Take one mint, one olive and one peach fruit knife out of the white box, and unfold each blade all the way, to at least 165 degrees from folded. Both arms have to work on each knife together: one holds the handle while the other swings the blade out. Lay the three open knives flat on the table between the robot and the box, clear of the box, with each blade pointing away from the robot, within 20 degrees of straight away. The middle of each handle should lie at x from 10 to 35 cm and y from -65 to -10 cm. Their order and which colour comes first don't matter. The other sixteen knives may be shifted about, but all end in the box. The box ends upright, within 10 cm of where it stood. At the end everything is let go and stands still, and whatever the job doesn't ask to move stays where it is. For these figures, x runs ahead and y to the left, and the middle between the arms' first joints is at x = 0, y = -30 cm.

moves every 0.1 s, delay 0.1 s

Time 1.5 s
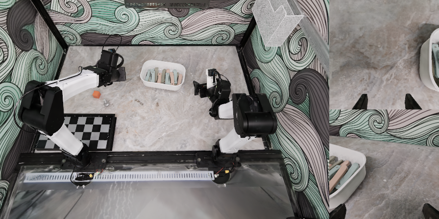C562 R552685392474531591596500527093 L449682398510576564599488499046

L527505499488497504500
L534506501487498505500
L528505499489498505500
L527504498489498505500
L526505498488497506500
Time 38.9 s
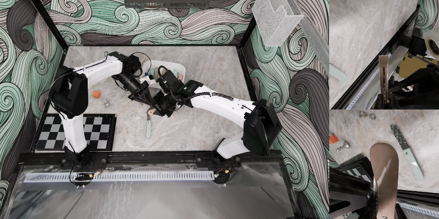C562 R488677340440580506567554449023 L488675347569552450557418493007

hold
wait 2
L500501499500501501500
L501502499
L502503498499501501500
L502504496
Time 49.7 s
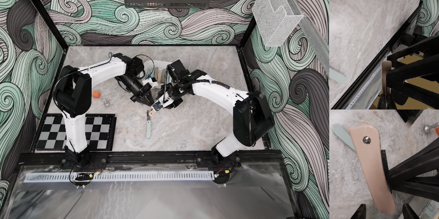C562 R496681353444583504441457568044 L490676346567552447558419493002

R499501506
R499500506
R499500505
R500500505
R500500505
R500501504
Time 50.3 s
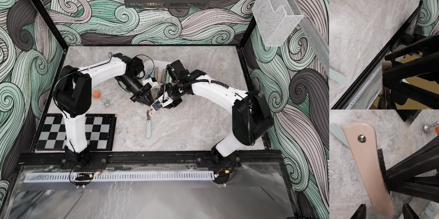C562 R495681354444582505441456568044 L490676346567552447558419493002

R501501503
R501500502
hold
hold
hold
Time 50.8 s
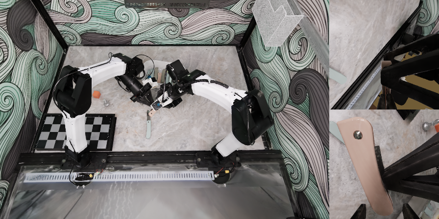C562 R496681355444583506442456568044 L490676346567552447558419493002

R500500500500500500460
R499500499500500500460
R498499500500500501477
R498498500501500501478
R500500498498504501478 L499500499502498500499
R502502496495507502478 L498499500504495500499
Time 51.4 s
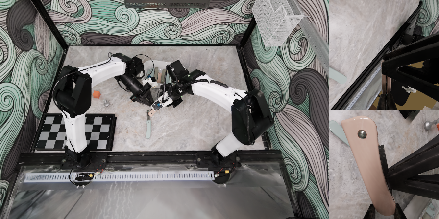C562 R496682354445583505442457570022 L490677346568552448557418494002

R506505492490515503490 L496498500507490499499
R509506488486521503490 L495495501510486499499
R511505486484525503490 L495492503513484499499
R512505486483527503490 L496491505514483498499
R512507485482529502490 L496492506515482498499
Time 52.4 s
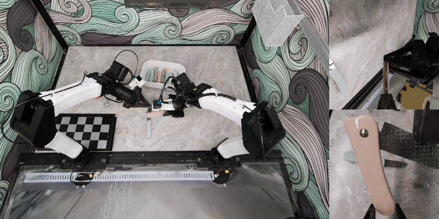C562 R501687342441581503490489599022 L485673345581558490558419495001

R508505480479532500490 L497494505515481498499
R506504481479532500490 L496494506516481498499
R505503481479533500490 L496494506517480498499
R503503482478533500490 L496495506517480498499
R502501483478534500490 L496495506517480498499
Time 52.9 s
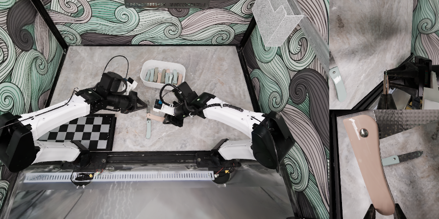C562 R501688332441580502525516596022 L482672342580557520558419495001

R500500484478534500490 L496494506517480498499
R498498485479535500490 L496494505517480498499
R497497486479535501490 L495494505517480497499
R495495489480535501490 L494494505517480497499
R494494491481535501490 L494493505517479497499
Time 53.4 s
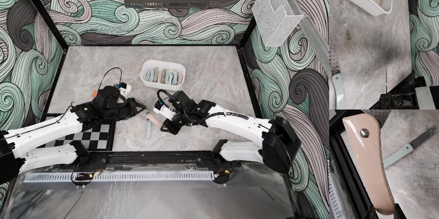C562 R500687324441581500551537577022 L481671341575551542559419494001

R494494495484531501490 L494493505515481497499
R495494499487527501490 L494494506513483497499
R498495505493521500490 L494494508510487497499
R501496508498515499490 L495494509507491497500
R503497511501511499490 L496493508505494497500
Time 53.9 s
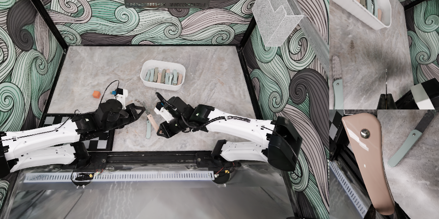C562 R497686319440580499566550555022 L481671340568546557560420493001

R504497511502508498490 L496494507505495497500
R505498511503507498490 L496494507505495497500
R505498510503507498490 L496494506504495497499
R505498509502506498490 L497495505503496498499
R505499507502505498490 L497496504502497499499
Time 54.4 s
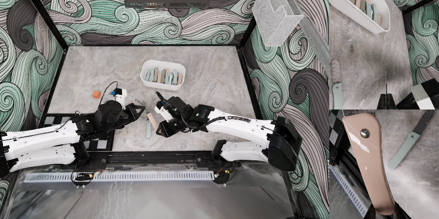C562 R496685320440580502568550554022 L480670341567543560559420492002

R506501506501504498490 L498498503
R506501505501504497490 L498498502
R506502504501503497490
R506502503500503497490
R506503502500503497490
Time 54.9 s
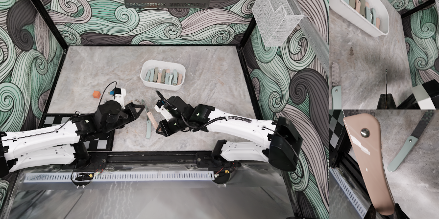C562 R496685321440580504568549554021 L480669341566542562559419492002

R506503502500503497490
R506504502500503497490 L498500498499501500540
R506504502499503497490 L496498496499501500540
R506505500498504496490 L495499502498502504529
R502505497496504496490 L495502509496502508505
R507513495492512491490 L506511532494505515500
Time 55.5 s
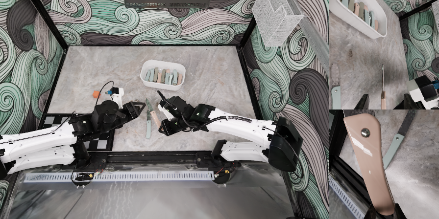C562 R500687323446584508577545546021 L477668343564543564560420493044

R511520494488519485490 L520512549493508518500
R514525493485525481490 L530514563493511520500
R516526495484529479490 L535521564492514521500
R518527495484531478490 L534519562493515520500
R518528494483530477490 L534516564493515520500
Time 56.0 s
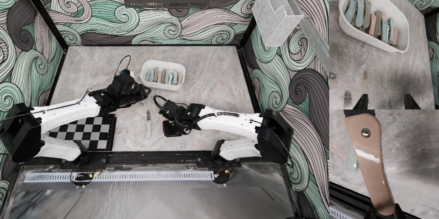C562 R508698322474596506596525511021 L484674370552564557578437499044

R513527493486523480490 L532520564492514521500
R509526493488516483490 L528526563490513523500
R504521494491508488490 L523531558489512523500
R500516495493503492490 L519535553488511523500
R497508496495500496490 L511537535488509518500
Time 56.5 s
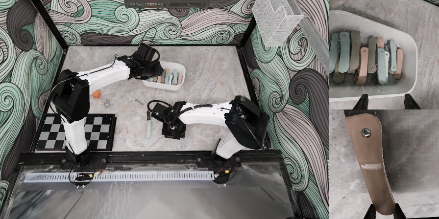C562 R512708321499600497599501485021 L499679404540578549591458492044

R496503497496498499490 L505538520489507514500
R496501496497497500490 L497532502490505510500
R497501496497497500490 L496523497492503507500
R498501495497497500490 L497516496494502504500
R498501495497497500490 L499512498495502503500
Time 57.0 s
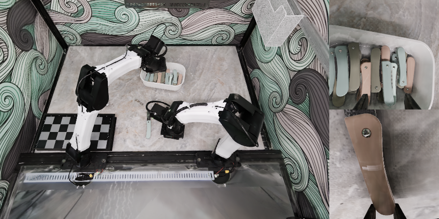C562 R512708321499600496599500484021 L499685407534584542594466492044

R498501495497497500490 L500512499496502502500
R498501496497497500490 L500512500496502502500
R498500496498498501490 L499513499496501501500
R498500497 L499509499497501500500
R499500498 L501504499
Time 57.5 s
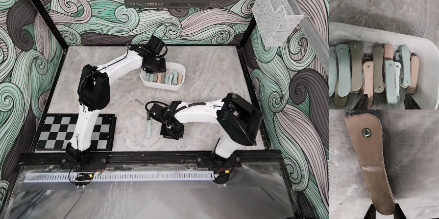C562 R512709320500600494599499485021 L498688407532586540595468492044

L502499499
L502499499
L502499499
hold
hold
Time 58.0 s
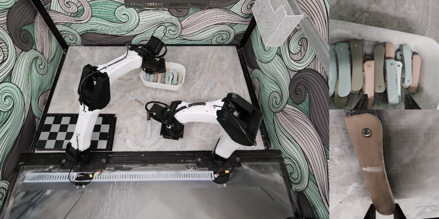C562 R511709320499600494599500486021 L498688407533586539594467492044

hold
R500500500500500500524 L501502511503499500489
R500500500500500500524 L501505523505499500489
R499486500501499504521 L501508537507498499494
R497472500502498507500 L499511547508497499500
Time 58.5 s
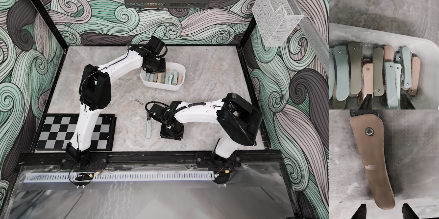C562 R511707320498600494599502487044 L499690413534585541594467491034

R492455505503495520500 L499514542508497499500
R488446511504493531500 L502516533507497500500
R485441527503490538500 L506520518506498500500
R486443537502487540500 L509521511505499500500
R483445544501483540500 L508519507504499500500
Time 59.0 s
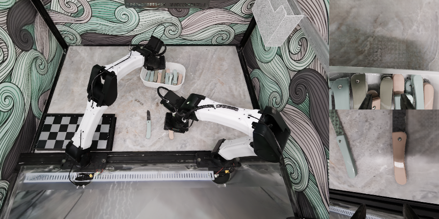C562 R510689328464593499593536490044 L499697422533582546594466492034

R476439549502480543500 L508519504
R473437546504479543500 L507521501
R475441540504480540500 L506521499
R480456523503483531500 L504520499
R484466511503486523500 L504518500
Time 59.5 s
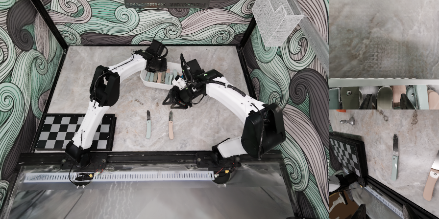C562 R504670348428569492569572502044 L501702423534581547594466491034

R489478502502490515500 L502514500
R493485501501494510500 L501511500
R495490502500497507500 L501509500
R497492503500498505500 L500508500
R497493504500499505500 L500508499
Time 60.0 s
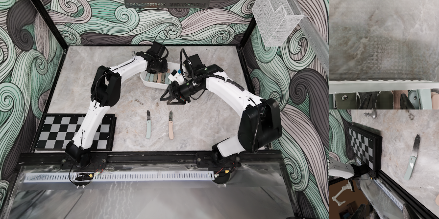C562 R502667347422562486561579508044 L502704423534581548594466490034

R497494505500499504500 L500508499
R497495505501500504500 L500508499
R498496503 L500506499
R499497502 L500504499
R499498502
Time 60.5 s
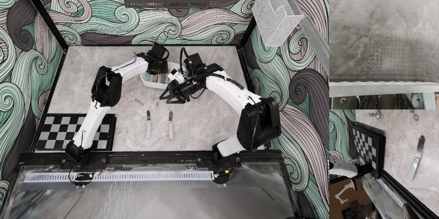C562 R501665348420559486558581508044 L502705424533581549594467491034

R500499501
hold
hold
hold
hold
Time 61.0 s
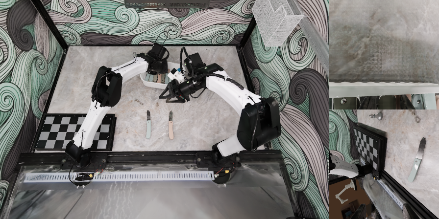C562 R501665349420558486557581509044 L502705424533581549594467492034

hold
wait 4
R500502499
R500502499
R500502499
hold
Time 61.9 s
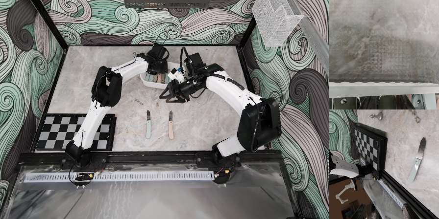C562 R501665348420558486557581509044 L502705424533581549594467492034

hold
hold
R500501500500500499463 L500501499499500500466
R501501500500500499463 L500501499499500500466
R501500501500500499482 L500500500500500500480
L500499501500500500480
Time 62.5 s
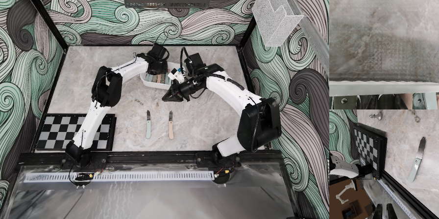C562 R501665348420558486558581508006 L502706423532581549594467492021

L499499501500500500480
hold
hold
hold
L500484501502500499490
L500469501505500497490
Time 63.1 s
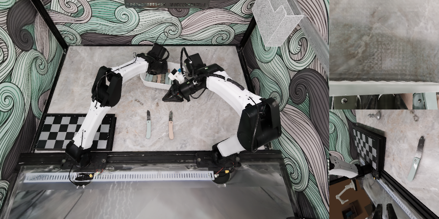C562 R501665348420559486558581508006 L502706423532581549594467492021

L500446501508500495490
L500422500511500492490
L499411494512498490490
L497407487512495488490
L491425471507491487490
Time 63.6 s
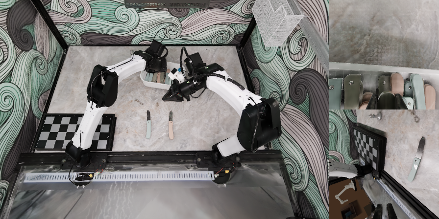C562 R501665348420559487558581509006 L500691417534579550593464493021

L487445460503488487490
L482462450500484488490
L479468447499480488490
L477467444500476486490
L476464443500473485490
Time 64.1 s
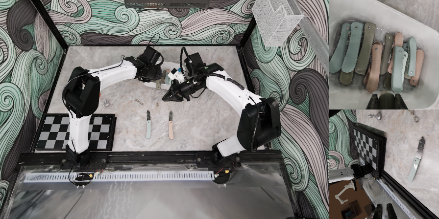C562 R501665348420559486558581508006 L492688392530583546591460511021

R494504501495493500500 L475464441500471485490
R488509503490486499500 L474467441500470485490
R480514503484478499500 L473474442498470486490
R477516495479473500500 L470480443497470487490
R478513483482477501500 L474483457498474490490
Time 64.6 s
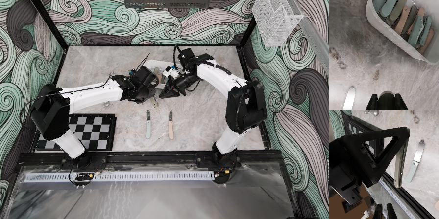C562 R495670355426560468560579510006 L484683363526584548579453540021

R482508475485483502500 L478485469499478492490
R489501471490490502500 L485486487501484494490
R490497479493495503500 L489488498502488495490
R493497486495498503500 L492488504504492496490
R496498490495499502500 L494487505505495497490
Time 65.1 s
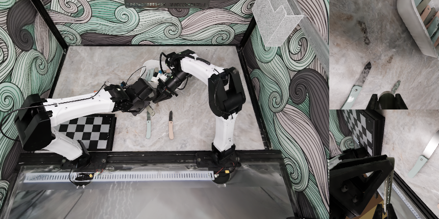C562 R490674350432556452558580512006 L480682354522585548569452554021

R498498492495500502500 L495487505505496497490
R498499492495500502500 L496486505505497497490
R498499492495500501500 L498488505504498497490
R498499492495500501500 L499492504503499498490
R499500492495500501500 L500497503
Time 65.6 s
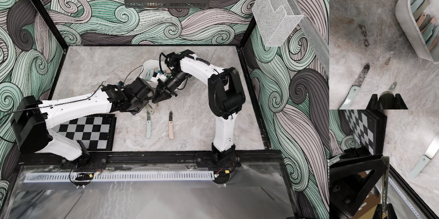C562 R489673350432555452558581511006 L479679354522583551566449554021

R500500493496500500500
R500500495497500500500
R500499497
hold
hold
